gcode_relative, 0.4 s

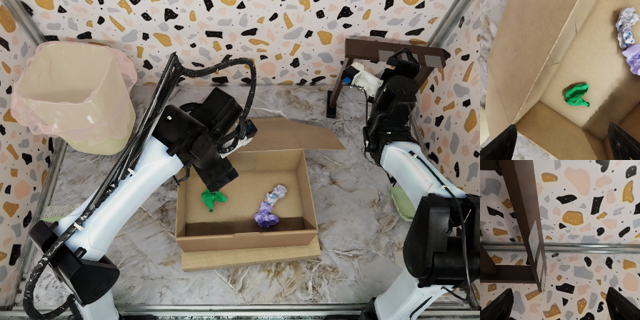R 565 -387 289, 91 -42 -2, 2 0 100, 88. L 332 60 226, 30 -9 -95, -81 -55 -20, 85. Camera -4 -1 850, 48 0 -87, 0 -100 0

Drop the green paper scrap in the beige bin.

T1 G91 G1 X0.0 Y0.0 Z0.0 A0.0 B0.0 C0.0 S88.3
T2 G91 G1 X-0.1 Y2.4 Z-3.2 A0.9 B0.1 C0.1 S85.2
